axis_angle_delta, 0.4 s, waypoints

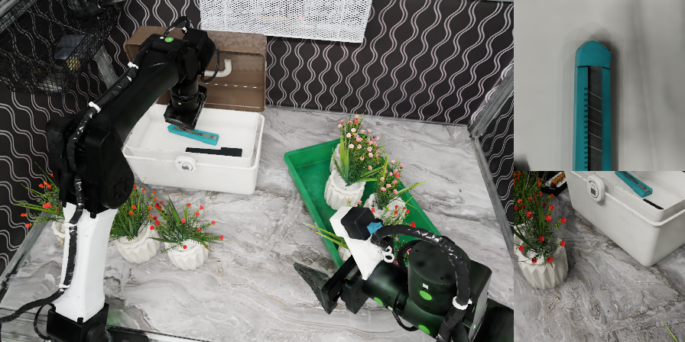R 160 -92 242, 56 74 -37, 80 -60 0, 100. L 490 230 163, 31 19 -93, 94 -16 29, 42. Camera -75 -21 720, 61 9 -79, 14 -99 0

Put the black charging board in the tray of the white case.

right position: 0.0 0.0 0.0; rotation: 0.96 -0.25 0.12 0.1; gripper: 10.0
left position: -1.1 -0.1 1.2; rotation: 0.12 0.93 -0.35 1.0; gripper: 4.3
